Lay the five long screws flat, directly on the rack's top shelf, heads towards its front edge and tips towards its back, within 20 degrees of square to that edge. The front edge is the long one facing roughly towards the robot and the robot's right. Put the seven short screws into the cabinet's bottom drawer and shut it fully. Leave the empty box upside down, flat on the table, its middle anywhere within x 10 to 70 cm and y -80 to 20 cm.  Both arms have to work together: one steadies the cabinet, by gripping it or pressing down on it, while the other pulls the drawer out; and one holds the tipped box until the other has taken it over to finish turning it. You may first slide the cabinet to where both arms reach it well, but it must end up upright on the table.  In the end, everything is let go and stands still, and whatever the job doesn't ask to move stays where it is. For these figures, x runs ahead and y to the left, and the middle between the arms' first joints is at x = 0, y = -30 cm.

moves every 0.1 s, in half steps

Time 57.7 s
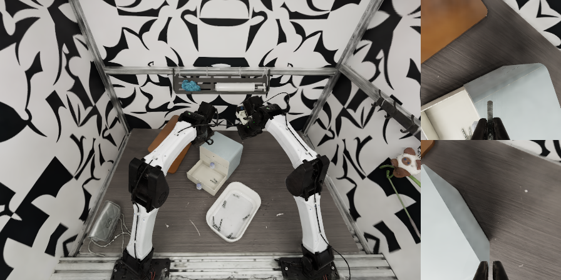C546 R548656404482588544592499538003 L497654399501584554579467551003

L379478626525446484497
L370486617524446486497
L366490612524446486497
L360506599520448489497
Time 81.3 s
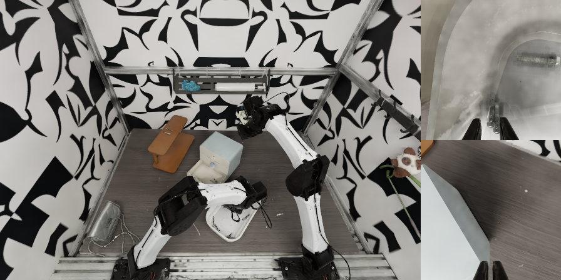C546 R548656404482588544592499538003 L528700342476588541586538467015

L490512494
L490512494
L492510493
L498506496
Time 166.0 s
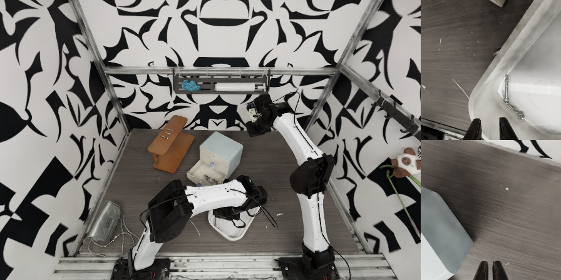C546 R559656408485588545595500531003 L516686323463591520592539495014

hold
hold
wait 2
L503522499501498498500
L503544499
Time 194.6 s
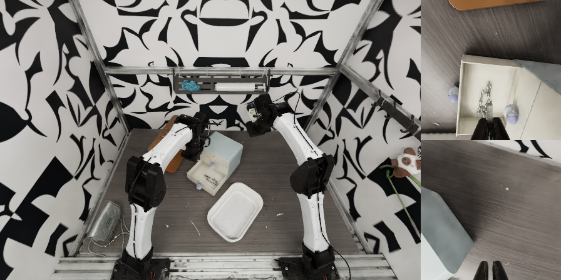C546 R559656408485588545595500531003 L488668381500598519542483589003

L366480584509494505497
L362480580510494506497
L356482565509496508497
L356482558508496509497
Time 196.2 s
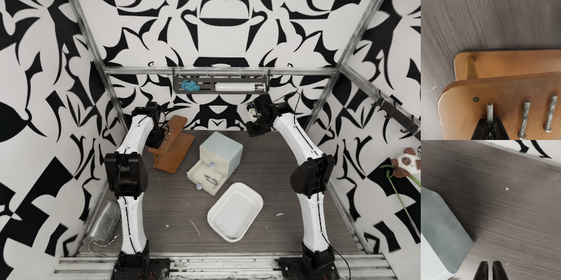C546 R559656408485588545595500531003 L445668398491596525530478593003

L509498505506506501497
L509498505504506500497
L509498505504506500497
L509498505504506500497
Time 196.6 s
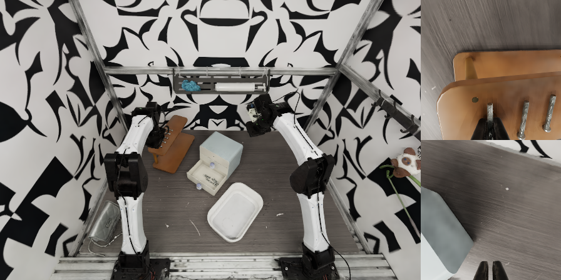C546 R559656408485588545595500531003 L445668399491596526530478593003

L509498505504506500497
L510498503504506500497
L510498503
L508498502
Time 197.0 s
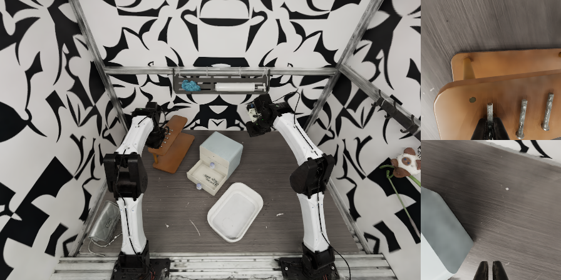C546 R559656408485588545595500531003 L445668399491596528532476592003

L506498501
L504498500
hold
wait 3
R473466494513502501500 L501498498498500499514
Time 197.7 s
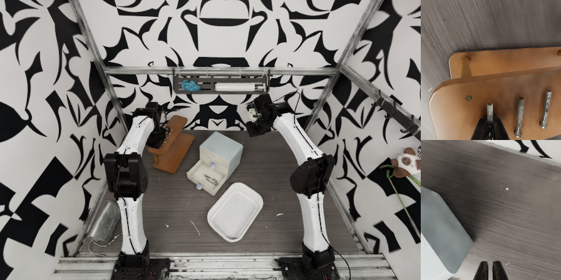C546 R559656408485588545595500531003 L446668399492595528533476591004

R447432488527504502500 L501498498498500499513
R403424460530506496500 L499500497498500499510
R370416437534508494500
R362444418528512488500 L500494496
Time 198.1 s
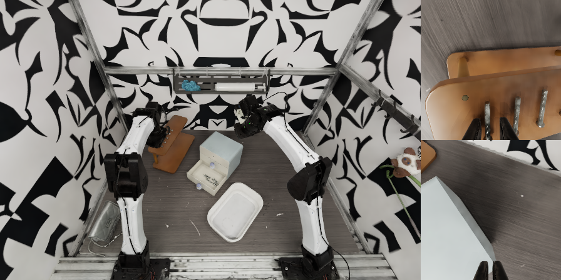C546 R541650400486583553594494534003 L446668400492595529533475591015

R375480409522518482500 L503484495
R397514406517522475500 L505472499
R413534403515522470500 L508466502
R424554399517520463500 L509470501
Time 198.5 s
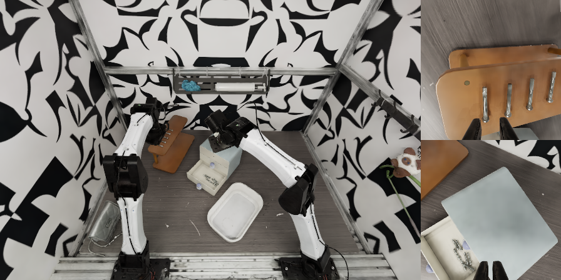C546 R519649384492580560593484533003 L447662399492595530533474591015

R429576399518516457500 L511484497
R438600400520512454500 L514498504496514511509
R446608402524508451500 L519508511498528524509
R462622414525504449500 L526504522501552542513
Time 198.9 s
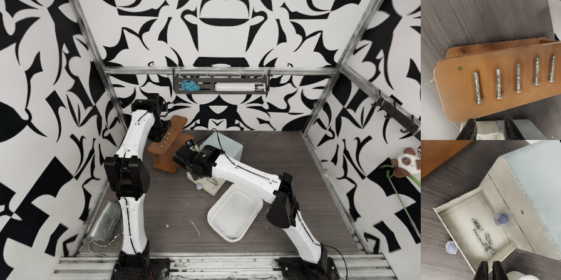C546 R502665362509575566586461533003 L451656399491594532543474587025

R473630427526500450500 L529490533507568555508
R499646453520498454500 L528478539511576564508
R515654474513498457500 L525466545516578569500
R527634497508498466500 L516464540514566564500
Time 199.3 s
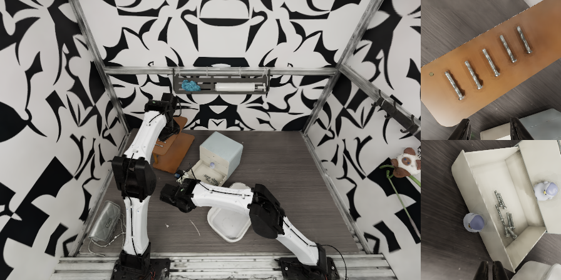C546 R499689351522569569572440536003 L459654402482590540577488562034

R531614514506500473500 L509462533512554555500
R540564539506500485500 L495466525513532538500
R549526563508500491500 L486472520511516525500
R555502580508502493500 L484476516513506514500
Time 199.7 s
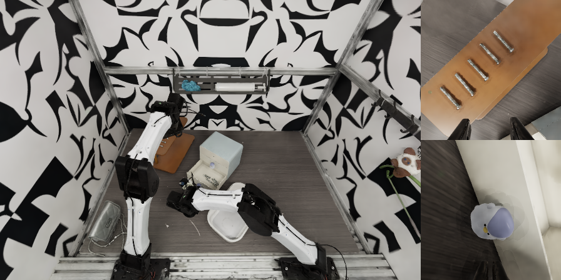C546 R505704355528567568566435537003 L461652403476586546589500546034

R553478584509500496500 L488480514510500510500
R545468579509498501500 L490482513509498508500
R545468574507496500500 L490482513510498506500
R542468571507496500500 L493484512510498503500
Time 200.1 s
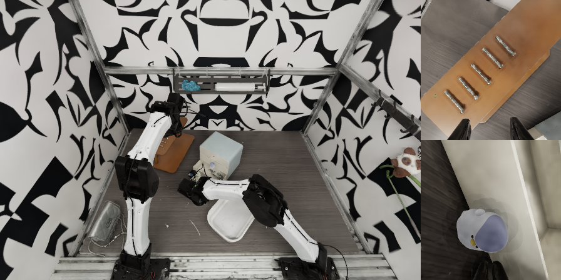C546 R514704366530567568566434535003 L460651404474584547589502546034

R542470571507496500500 L497486510508498502500
R540472567506496501500 L497492505
R537472563506496501500
R529472554506496501500
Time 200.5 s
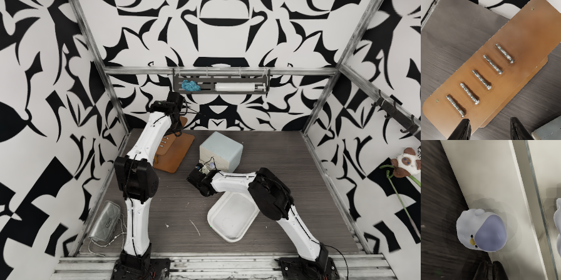C546 R521704376530566569566433535003 L459650405472582550589502546034

R523472544504496500500
R512472528
R508472518
R508472514
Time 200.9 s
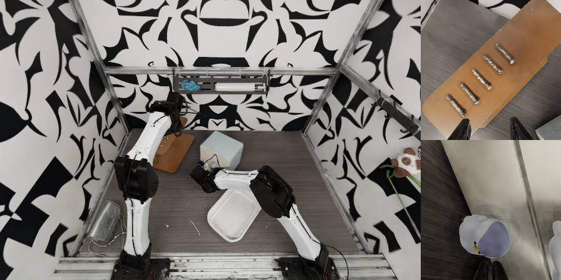C546 R522704379529566569565434537003 L459650405472582550589502546034

R507472511506502501500
R510472510505502503500
R510472510505502503500
R508474509506502501500
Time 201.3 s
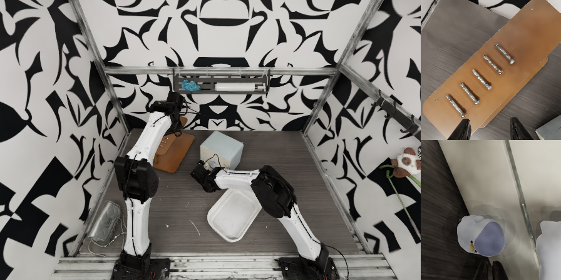C546 R523703380528567569566434537003 L459650405472582550589502546034

R507480508506502501500
R506490506
R505496503
R505498503
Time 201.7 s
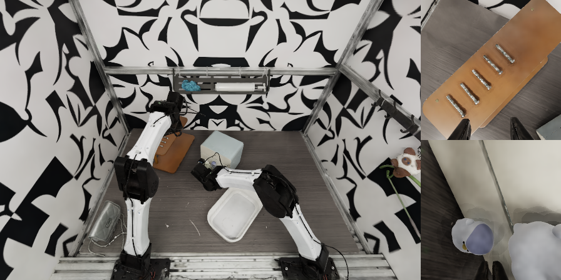C546 R523701380527566570567435536003 L459650405472582550589502546034

R503498502
R503498502
hold
hold
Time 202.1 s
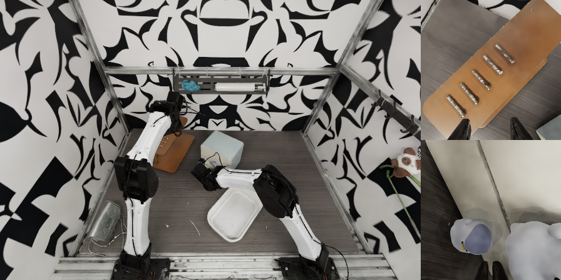C546 R523701381528565571566434535003 L459650405472582550589502546034

hold
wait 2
R492496486
R481490473
R469482454
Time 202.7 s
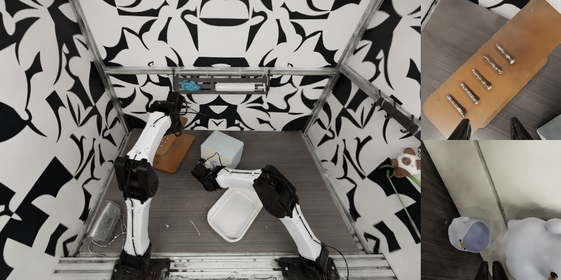C546 R524700380530564571565432534003 L459650405472582550589502546034

R455474442
R463440449491498511500
R483412462485498519500
R511376469475498527500
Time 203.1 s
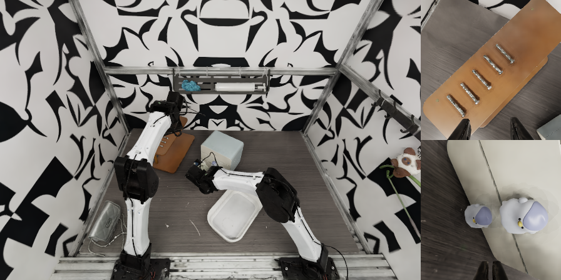C546 R520691374527565571566434535003 L459650405472582550589502546034

R522350474469496538500
R530344460465490540500
R532354440464484539500
R536374421461478535500 L538516487492514498500
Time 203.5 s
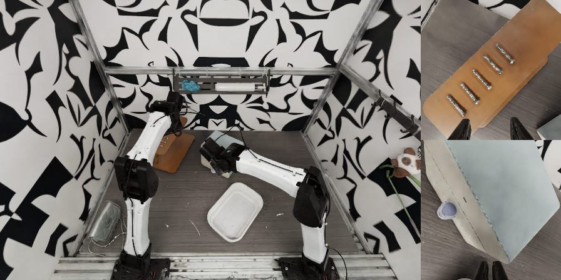C546 R528661373513574566579452538003 L459650405472582550589502546034

R536388410459476534500 L572528475487526499500
R540394398462474534521 L614544450478544499500
R543394393464472535521 L637556431470556499500
R546398381467470534532 L639552411469562498500
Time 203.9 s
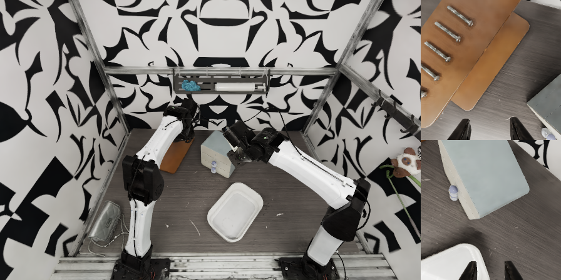C546 R539640362495581559583470548028 L478658399483588544596506526034

R545400374470468536522 L632538403471562497500
R546412365471468534533 L623532391473562498500
R545422362474466533522 L617530385473564498500
R533440374476468530533 L609534376470564499500
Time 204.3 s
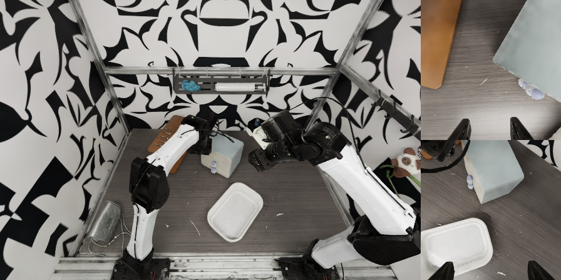C546 R551622345477581554582487556071 L499665382496594534600506493034

R524456387476470525522 L601536369470564499500
R499482421478474518512 L591538358470564499500
R482502451481478510500 L583538352469566501500
R472512472483482506500 L569538353470562499500
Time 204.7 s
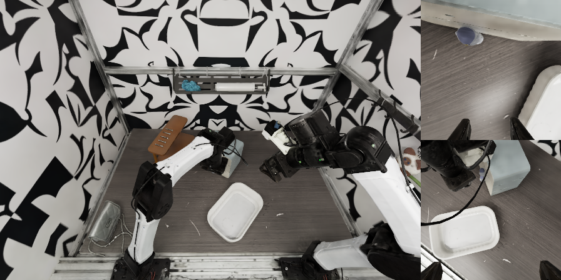C546 R556617336468581550579494561087 L514672364503598520593504464034

R469512482485486505500 L559538358471560497500
R470510485487486506500 L535540387476546498500
R470508487489488507500 L523536416483536497500
R472506488490488506500 L510520455491522495500
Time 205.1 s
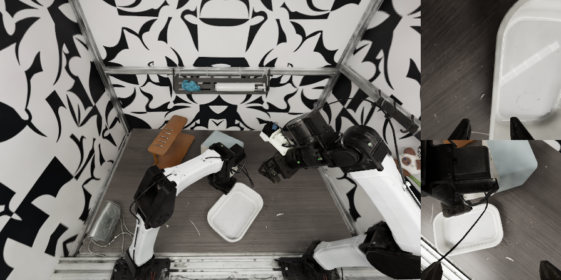C546 R555618335467583545578497563087 L522680343505600504580498440034

R480502491494492506500 L503506479496512495500
R488500493497494505500 L501494491500506496500
R494498494 L500492493500504496500
R498498496 L498490492
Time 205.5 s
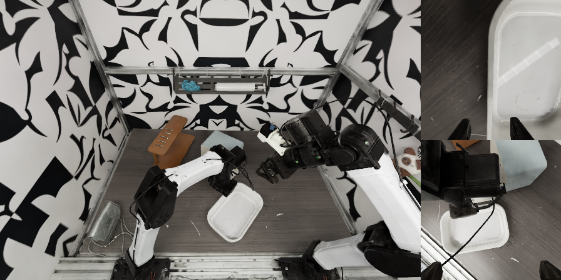C546 R553618334464583542576500565087 L523681343506600503578497438034

L496492491
L496494491
L497498494
L498502496
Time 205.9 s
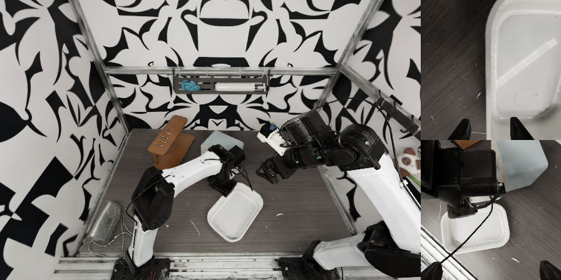C546 R553618334463583542576500565087 L522680342508600504577496437034

L499504497
hold
hold
R500502504
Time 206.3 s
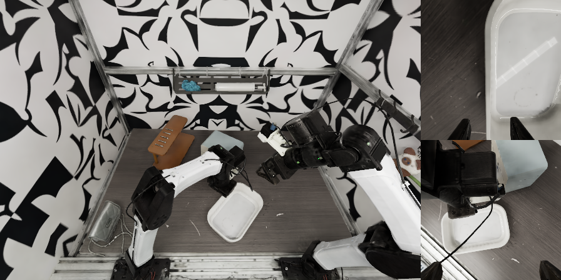C546 R553618333463583542575500566087 L522680342508600503577496436034

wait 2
L503518499
L503536499
L504552498
L506556501
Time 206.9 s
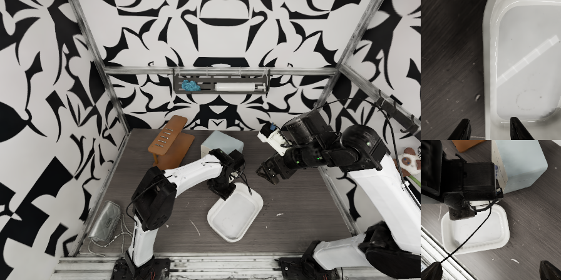C546 R553618333463582543575500566087 L522685340507600502577496436034

L509554505
L509554508
L509550508
L508546507
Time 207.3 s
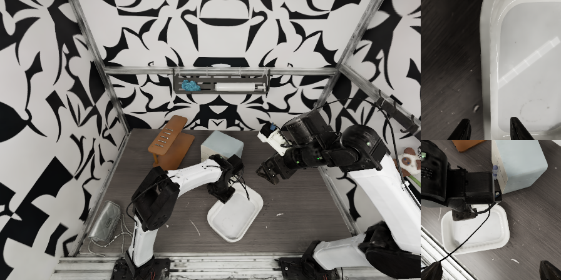C546 R553618333463582543575500566087 L522691340508600504577496436034

L508536507
L504530505
L503526502
L500524500
